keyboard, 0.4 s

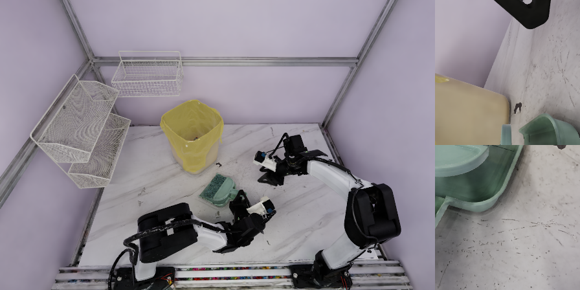R 193 772 475, -61 77 20, 28 -2 96, 45. L 106 775 392, 10 21 97, 38 89 -23, 8. Camera 893, 1 77 63, 100 -1 0

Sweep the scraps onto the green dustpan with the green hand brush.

R> a1 r1 L> d6 f27 w2 e1 j1 x8
